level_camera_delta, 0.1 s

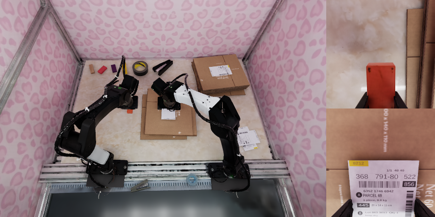R 43 867 481, 0 97 26, 100 0 -1, 74. L -167 843 475, -1 95 32, 100 1 -1, 29. Camera 941, 1 88 48, 100 -1 0

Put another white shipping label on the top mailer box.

R504510500499500499492 L500500500500500500484
